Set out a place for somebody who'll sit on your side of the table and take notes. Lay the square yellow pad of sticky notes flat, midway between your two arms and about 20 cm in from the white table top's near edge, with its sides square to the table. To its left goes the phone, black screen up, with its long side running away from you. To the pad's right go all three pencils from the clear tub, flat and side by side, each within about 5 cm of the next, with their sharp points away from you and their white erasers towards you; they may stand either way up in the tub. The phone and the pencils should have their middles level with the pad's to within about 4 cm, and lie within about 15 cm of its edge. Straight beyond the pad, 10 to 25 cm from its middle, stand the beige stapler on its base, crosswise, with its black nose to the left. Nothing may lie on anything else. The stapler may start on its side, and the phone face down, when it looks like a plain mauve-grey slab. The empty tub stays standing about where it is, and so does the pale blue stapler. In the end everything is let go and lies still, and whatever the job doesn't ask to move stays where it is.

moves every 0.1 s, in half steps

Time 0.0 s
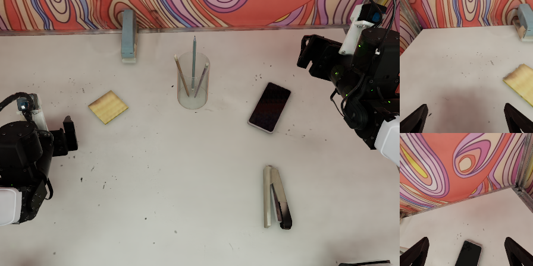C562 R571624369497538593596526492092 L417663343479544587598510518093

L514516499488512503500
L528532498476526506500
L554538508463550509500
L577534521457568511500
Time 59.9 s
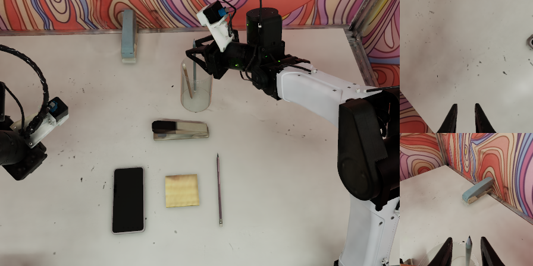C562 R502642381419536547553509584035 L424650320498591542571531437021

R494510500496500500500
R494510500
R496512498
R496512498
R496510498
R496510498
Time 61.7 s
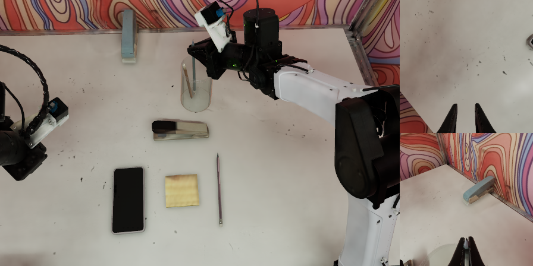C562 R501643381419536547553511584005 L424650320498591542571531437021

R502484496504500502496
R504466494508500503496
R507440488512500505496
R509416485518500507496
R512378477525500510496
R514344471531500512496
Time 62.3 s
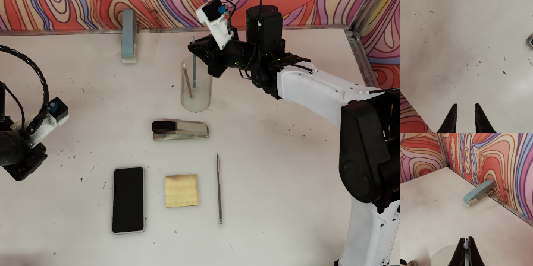C562 R501637380419533548553508584005 L424650320498591542571531437021

R516326465535500514496
R517326461535500514496
R519342455531502512496
R521358451525502510496
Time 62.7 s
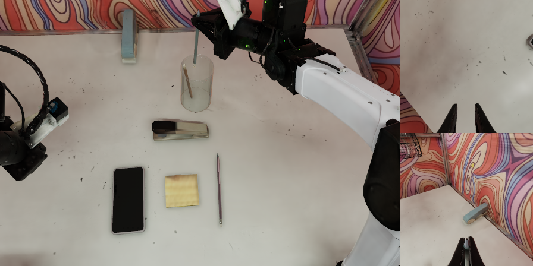C562 R503613376417521552553499585005 L424650320498591542571531437021

R532400438504508506496
R541440425482514501496
R555496396454518493496
R563534376437522488496
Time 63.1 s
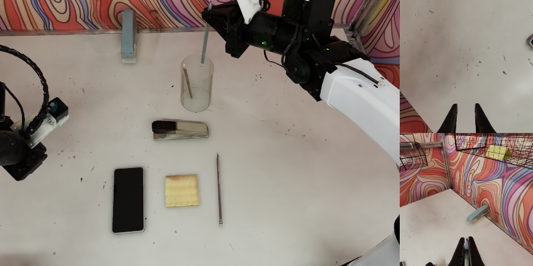C562 R508604365420525554557506582005 L424650320498591542571531437021

R568574360419526480496
R570600357409530476496
R567624372402534469496
R564644388396538463496
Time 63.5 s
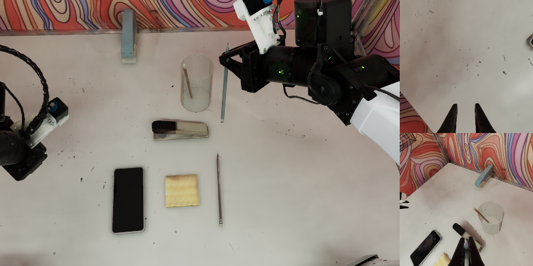C562 R517615346431555548569530566005 L424650320498591542571531437021

R561656400395542455496
R559654406395542449496
R556652414400542439496
R558652412404542433496
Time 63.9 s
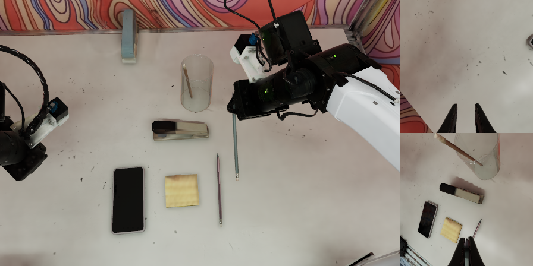C562 R522639335457588521588535533005 L424650320498591542571531437021

R558644416413538428496
R558634420421534424496
R546620441439526432496
R537612454454518439496
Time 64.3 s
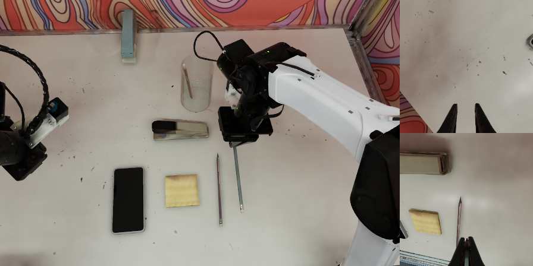C562 R526663327489599488599512510005 L424650320498591542571531437021

R526596468471510456496
R517586481482506469496
R513562489491502483496
R511548493497500490496
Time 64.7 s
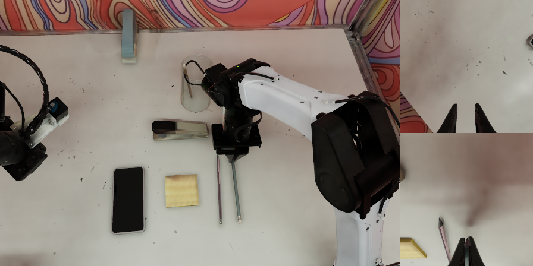C562 R527677326502598479600499506005 L424650320498591542571531437021

R511532489498500494496
R515526483497498492496
R515524479495498492496
R517522479493498491496
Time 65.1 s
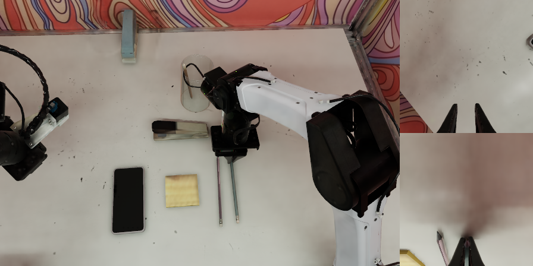C562 R527680326502598480600499506005 L424650320498591542571531437021

R518518477493498491496
R518516477493498491496
R509508485494498498496
R499500492498498504496
R499500492
R501502492
R501502492
R501502492
R503502492498498502517
R501502492498496502517
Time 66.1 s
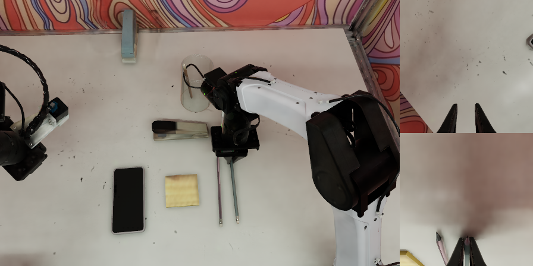C562 R527680326502598480600499506014 L424650320498591542571531437021

R501502490498498502513
R503502490
R503502490
R503502490
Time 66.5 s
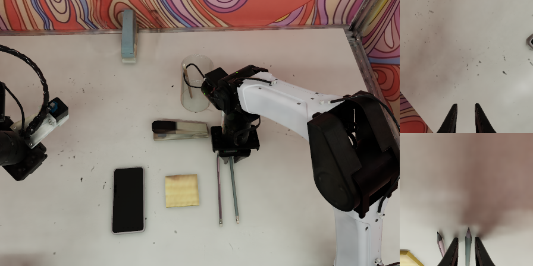C562 R527680326501598481600500506020 L424650320498591542571531437021

R503502490
R503502490
R503502490
R503502490
R503502490
R503500492
R503502492
R503502490
R503502492
R503502492
R503502492
R503500492
R503502492
R502496494 L517492517509502491500
R500488496500500500500 L532486532515506483500
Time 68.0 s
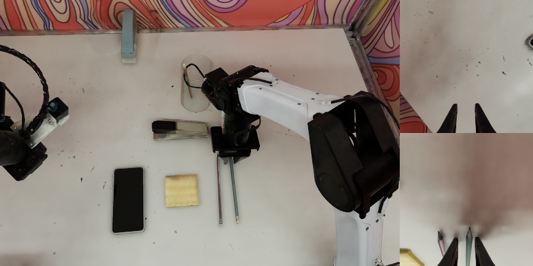C562 R526680326500598480600501507021 L425650320500591543571530436021

R500472500504500502500 L564468563530514466500
R499456508512500505500 L588454584543520453500
R499432520521500510500 L619440603552532439500
R497408536533502514500 L640430614557542432500
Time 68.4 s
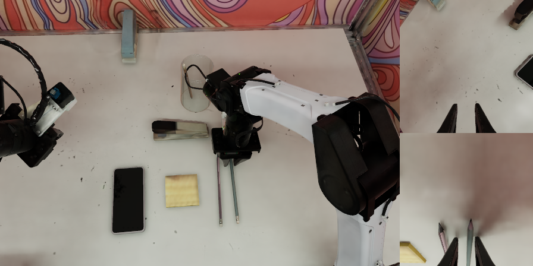C562 R526678324498598481600504506021 L436645330522579557571527435021

R514394555545508517500 L653426613555552428500
R533394566551514520500 L655424607555558428500
R573406571555526516500 L652430593549562431507
R605416577557534512500 L649432583545566435507
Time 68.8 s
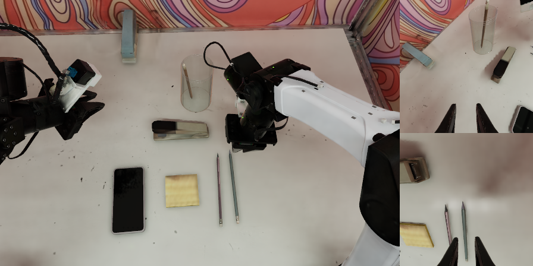C562 R533666328487599498599513500021 L456640345559554559561518423025

R631422575558542506500 L641438572538568443507
R647422578560548502500 L633432569538570447500
R653424575560550498500 L624430567535568452505
R655424571559550494500 L614440558531566456500
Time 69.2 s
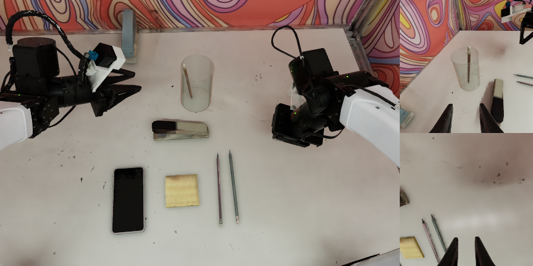C562 R556659333486597520596519477021 L474638357586531541539515409032

R638428562553546490500 L597454547522558465500
R622434557547540489500 L584466538518550473500
R592448538533530488500 L560476528511534483500
R569460523523522490500 L545488521507522488500
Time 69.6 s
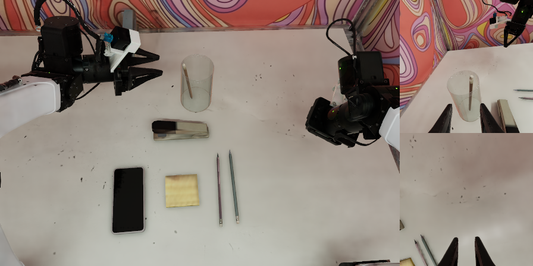C562 R572655336492594534590522462021 L485635364595517524521518404033

R545464519519514489500 L529496510505514492500
R531464520517510489500 L520498505502510496500
R524462526519508489500 L516498503502508496500
R524460528519506489500 L516496503502506498500
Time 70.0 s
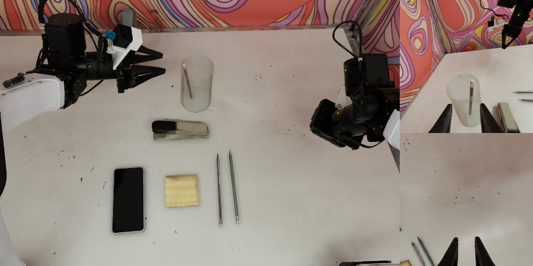C562 R574656336493594534589521460021 L486634365596516521519518403033

R522460528519506489500 L514500503
R522460528519506489500 L514502503
R520462525517506491500 L512502503
R515468521514504495500 L508504501
